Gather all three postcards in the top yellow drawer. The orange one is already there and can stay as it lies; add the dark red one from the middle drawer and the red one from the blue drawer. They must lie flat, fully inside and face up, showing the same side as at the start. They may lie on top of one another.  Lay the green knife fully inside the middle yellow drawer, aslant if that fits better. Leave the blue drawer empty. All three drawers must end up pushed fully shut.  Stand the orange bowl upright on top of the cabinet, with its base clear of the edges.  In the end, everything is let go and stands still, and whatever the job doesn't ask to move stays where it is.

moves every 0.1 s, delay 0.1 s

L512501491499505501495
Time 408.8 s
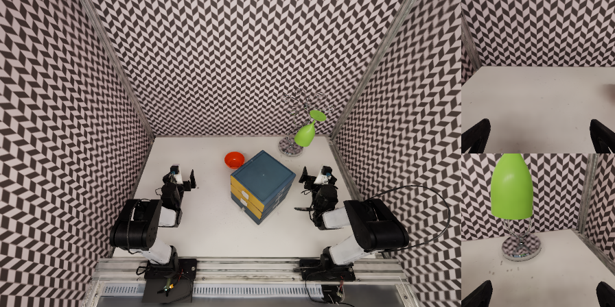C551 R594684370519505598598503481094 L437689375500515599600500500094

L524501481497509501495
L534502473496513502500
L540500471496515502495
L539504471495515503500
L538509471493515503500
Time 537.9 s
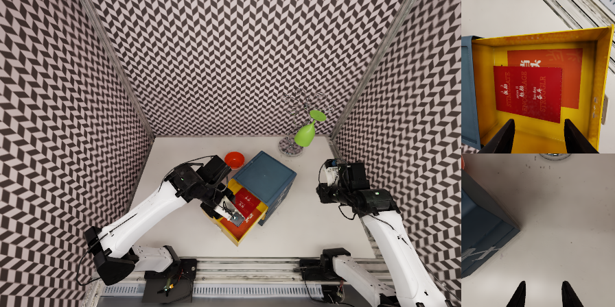C551 R583667334494582557600502508030 L493656312545589506437536432044

L467496472506490502494
L467504475506487501494
L468507478506485500494
L474508485505485500494
L482516494502482498494
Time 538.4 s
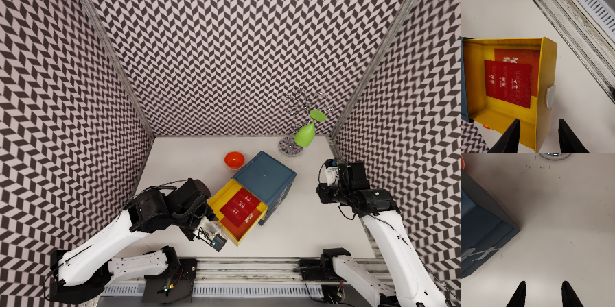C551 R583667334494582557600502508030 L479655297547587515444543429033

L490524502499478495494
L498537507496475493494
L505536510496474488494
L514527517496474484494
L521519522496474482494
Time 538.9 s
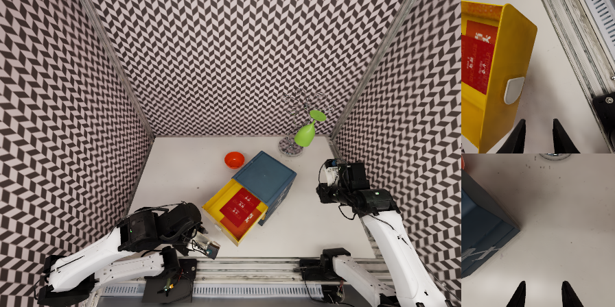C551 R583667334494582557600502508030 L473670294546587519462539416024

L532505531497474480494
L538496537497475478494
L542490541497476477494
L544489542497477477494
L544490542497478478495
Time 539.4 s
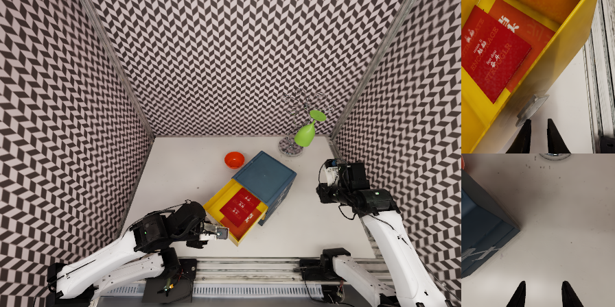C551 R583667334494582557600502508030 L481676303553580527496534406014

L544488543497478477495
L543486545498477477500
L543485545498477477500
L542485545498477477500
L539485545499477477500
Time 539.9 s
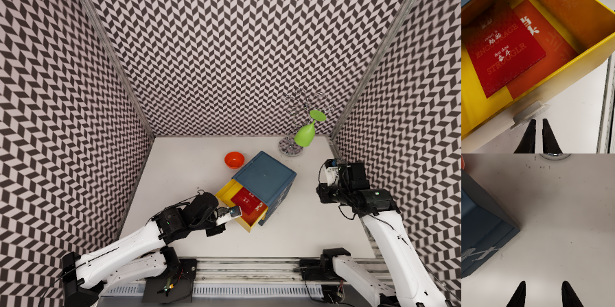C551 R583667334494582557600502508030 L496678315560572534528521406006

L529485538501481481500
L524482534503483482500
L522482533503484484500
L519486531503486486500
L517488529503487487500
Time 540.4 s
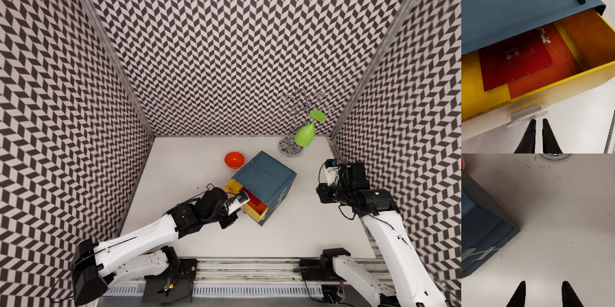C551 R583667334494582557600502508030 L504678323564565540546509412006

L514487526504489487500
L513487525504490488500
L510488522504492490500
L509488521505493491500
L509489520505493491500
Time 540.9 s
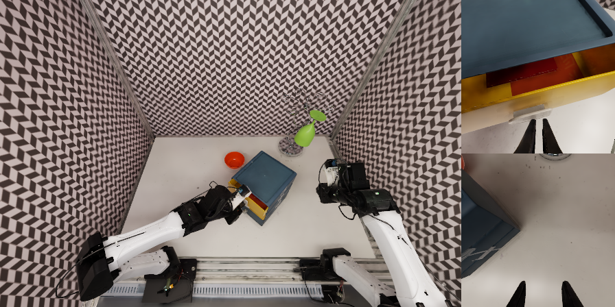C551 R583667334494582557600502508030 L508677327567560544553503415006

L510490520504493491500
L510491520504493490500
L508491518504494492500
L506491515504495494500
L505490514505496495500
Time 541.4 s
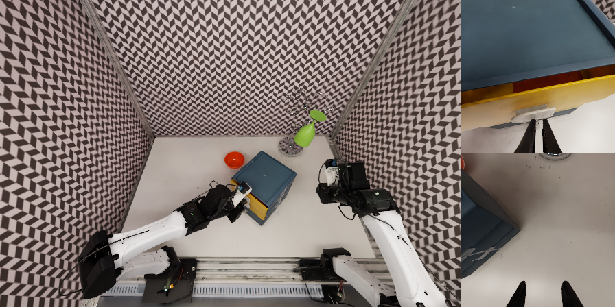C551 R583667334494582557600502508030 L510677329568556546556499417006

L504490513505496496500
L503490513505496496500
L503491512505496497500
L503492511504497497500
L502493508503497498500
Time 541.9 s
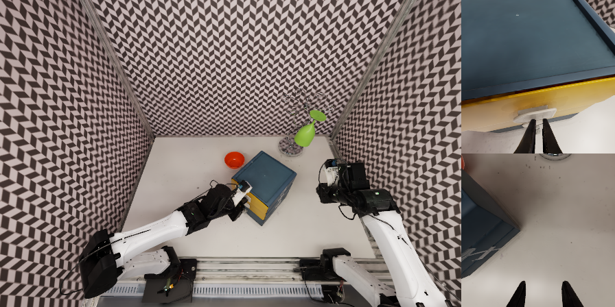C551 R583667334494582557600502508030 L511676331569554548557499418006

L501495506503498498500
L500496503
L500496502
L500496502
L500497502
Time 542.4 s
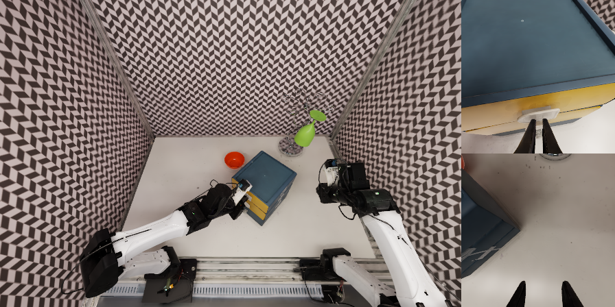C551 R583667334494582557600502508030 L511675332569553550559500419006

L500497501
L501497500
L500498500
L500498500
L500498500
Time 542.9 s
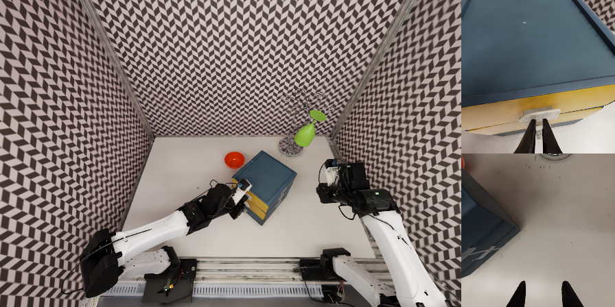C551 R583667334494582557600502508030 L511675332569552551559500419006

L501498499
hold
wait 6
L489500499499498501500
L478500499498496502500
L465502507496491504508
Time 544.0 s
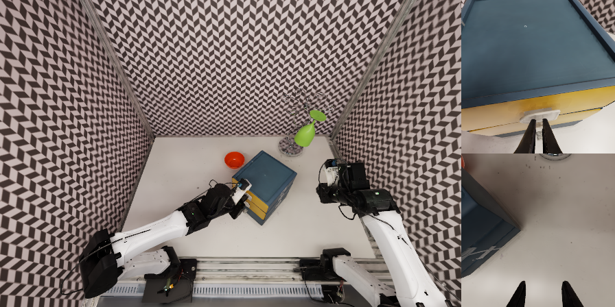C551 R583667334494582557600502508030 L510673333569550552560500420006

L457512513492487508508
L466522509490489510505
L468524511488488511507
L466519514488486510507
L468514515490487508500
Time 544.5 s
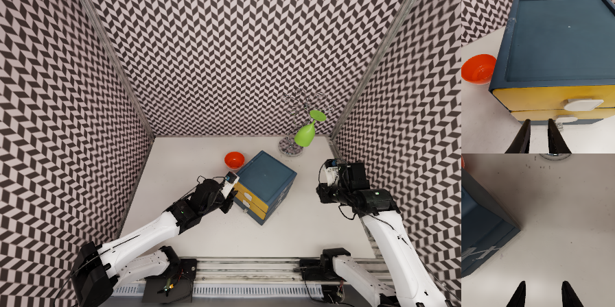C551 R583667334494582557600502508030 L498671339560552561571500429017

L471515521489487508507
L474520525488489507507
L479520522488491507500
L486522524488494505500
L493523525488498503500
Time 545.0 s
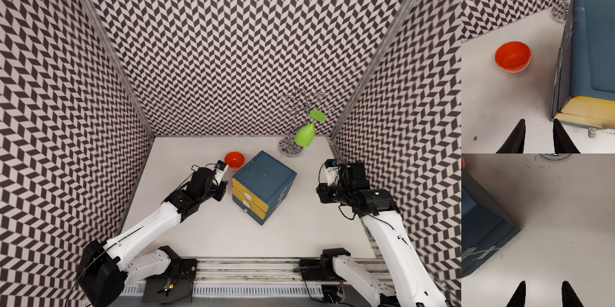C551 R583667334494582557600502508030 L487674352545559567583500444025

L495523529489499502500
L498524532489500501507
L501520533491501499507
L503518535492502499500
L503519536492502499500
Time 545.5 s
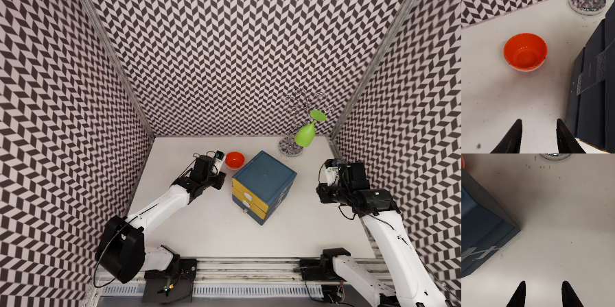C551 R583667334494582557600502508030 L485681366540566564586496450032

L503520536491502499500
L503520535491502499500
L502522535491502499507
L502523534490502499507
L501524533490502499500
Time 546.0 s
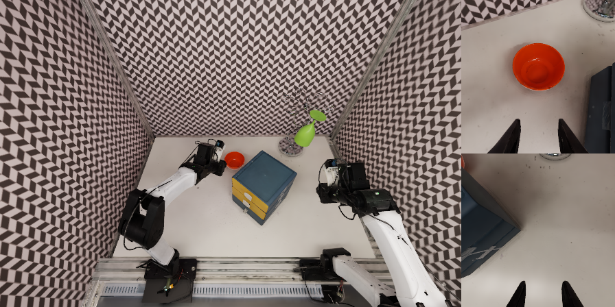C551 R583667334494582557600502508030 L485686385541568561587491452038

L501526532489502499500
L500528529487502499500
L500529525487502500500
L500527513487502500500
L499527507487502501507
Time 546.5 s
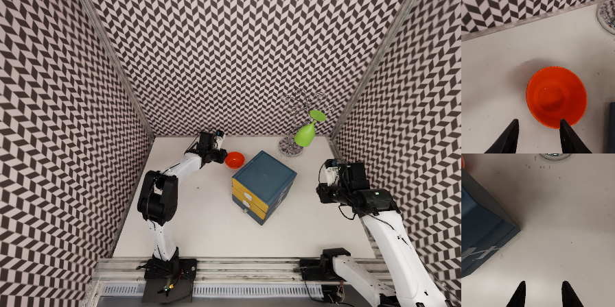C551 R583667334494582557600502508030 L486690402541569559588486454038

L500526504488502501507
L499525505488502500500
L498526503488502501500
L498526500488502501500
L499525498489502501500
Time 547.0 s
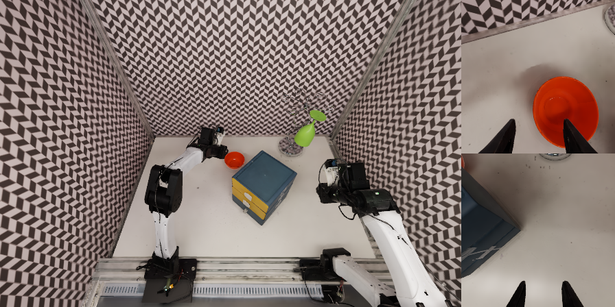C551 R583667334494582557600502508030 L486692408542571557588484455044

L499524496489502501500
L499524496489502501500
L499524497489501501500
L499524496489501501500
L499523493489502501500
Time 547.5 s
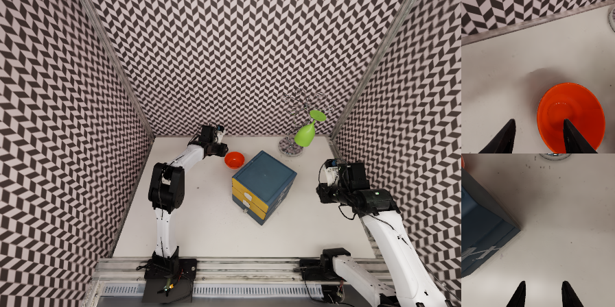C551 R583667334494582557600502508030 L486693412541572556588484456044

L498523491490502501500
L498521489490502500500
L498521489490502500500
L499521489490502501500
L499521489490502501500
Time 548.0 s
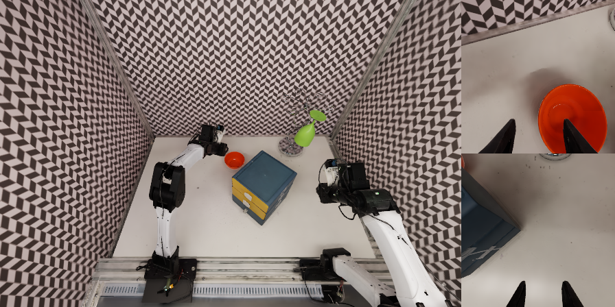C551 R583667334494582557600502508030 L486693412542572555588483456044

L499519490492501501500
L499514492494501501500
L499507495497501501500
L499504497
L499502499
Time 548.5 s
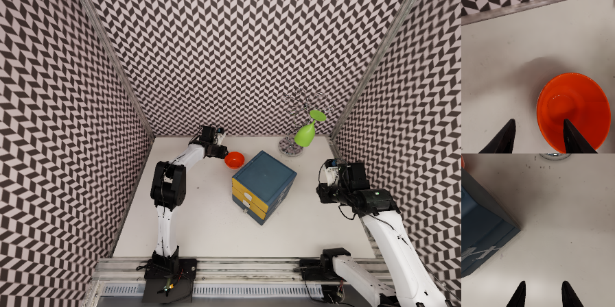C551 R583667334494582557600502508030 L486698409542576549588480456044

hold
hold
L504508504504499498500
L507515509507498496500
L510521511510497495496
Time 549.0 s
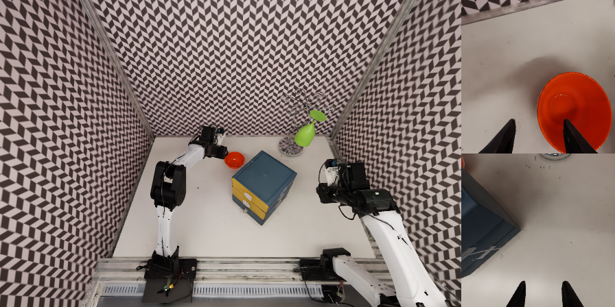C551 R583667334494582557600502508030 L485700410542575550587481455044

L512519513511497494495
L511509513510497495500
L511503514509497495492
L511500512508498496495
L511503509507498497500
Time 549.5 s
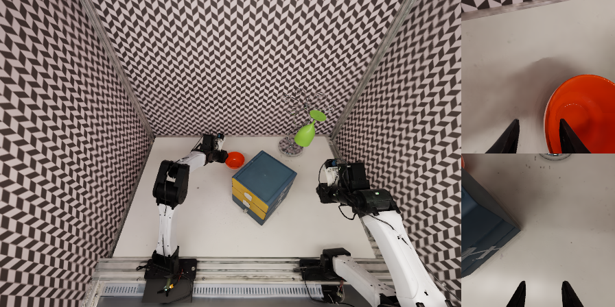C551 R583667334494582557600502508030 L486707413544570556588480456036

L510506504504498498500
L509507502503498498495
L508507502502498499495
L508507503502498499492
L508509502502499499494
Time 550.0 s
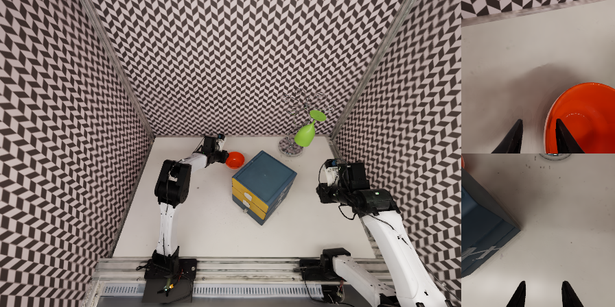C551 R583667334494582557600502508030 L488710414545567559587480456029

L508506501
L507502501502499499490
L506501500501499499495
L506502499501499500490
L506502499501499500491
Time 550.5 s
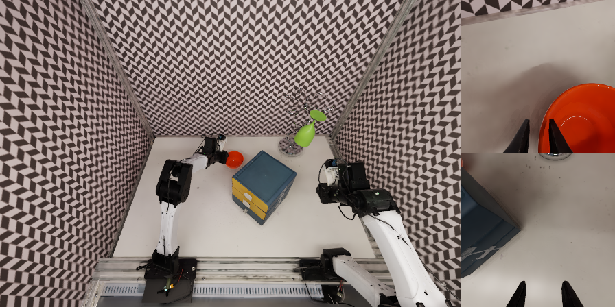C551 R583667334494582557600502508030 L488711415545567559587480456016

L506502499501499500492
L504502499500499500495
L501503499500498500495
L500504498499499500495
L500504498499499500495
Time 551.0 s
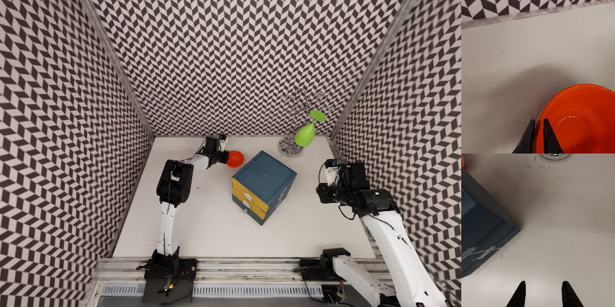C551 R583667334494582557600502508030 L490710415546565561587480456008

L499505497498500501505
L499505497
L499505497
L499504497
L499504497
L499504497
L499504497
L500504497
L499504497
L499504497
L500504497
L500504497
L503484495
L506465492499502501500
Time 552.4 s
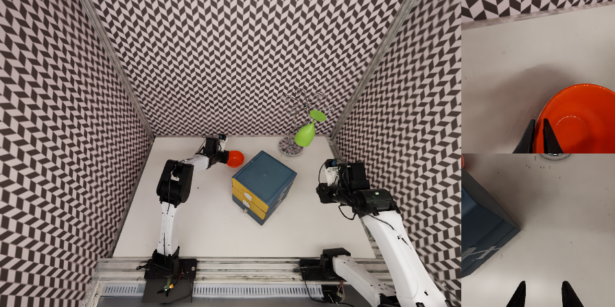C551 R583667334494582557600502508030 L490710416545565561588480456007

L509443491
L511423491501503499500
L509424500506502497500
L506428510511501495500
L506416511513501494500
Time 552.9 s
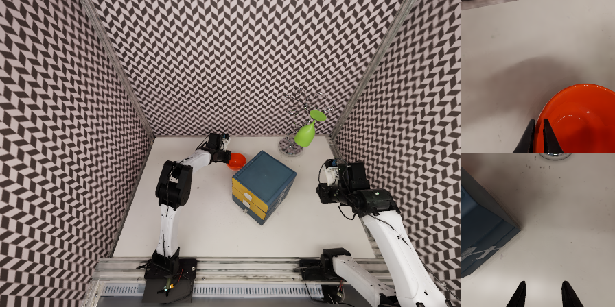C551 R583667334494582557600502508030 L492705409542575551588480457007

L506426513513501494500
L506429514514501494500
L509413512515502493500
L508419512514502493500
L509423514516501493500
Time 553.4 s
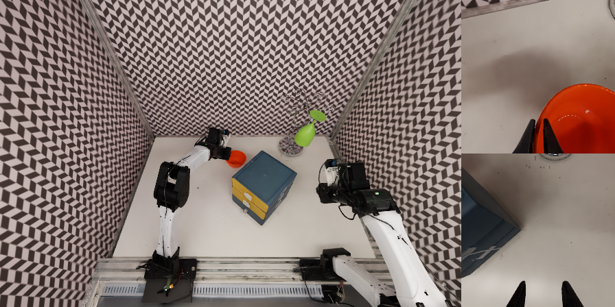C551 R583667334494582557600502508030 L492697408542576549588480457007

L510411510516502493500
L508421509514502493500
L508426511515501493500
L508415508514502493500
L507424507513502493500
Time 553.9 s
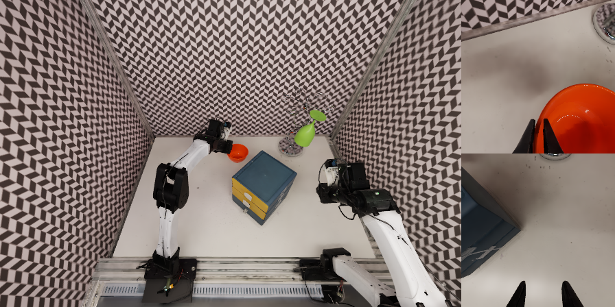C551 R583667334494582557600502508030 L494686408542576550587480456007

L507427509514501493500
L508425506513502493500
L510414501511503494500
L510415505513502493500
L519423497513505493500
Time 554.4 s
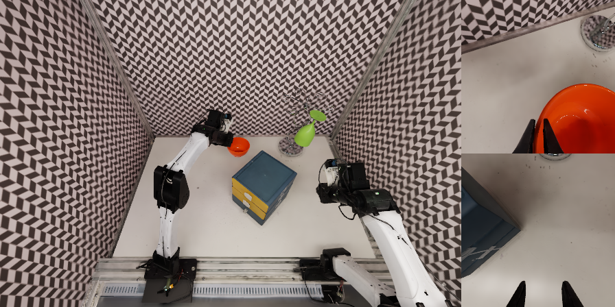C551 R583667334494582557600502508030 L496669408544573552587481454007

L525445484507507495500
L533452476506509495500
L538450476508510494500
L536455475508510494500
L530456473509510493500
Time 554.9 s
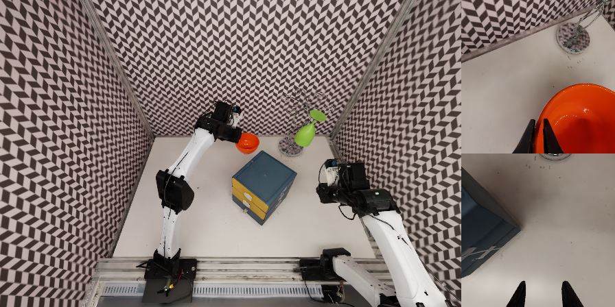C551 R583667334494582557600502508030 L507658399549574547582480446007

L527457471510509492500
L522459470510509492500
L526462459509512491500
L531467452507514491500
L533471447506516491500
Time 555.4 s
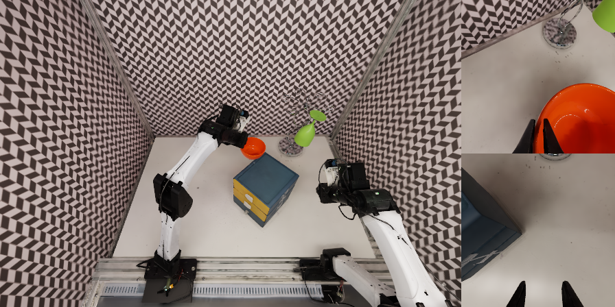C551 R583667334494582557600502508030 L513656388551573546578483440007

L529472458505514491500
L527474459505514490500
L525475462504513490500
L523476461504512491500
L524478461503513491500
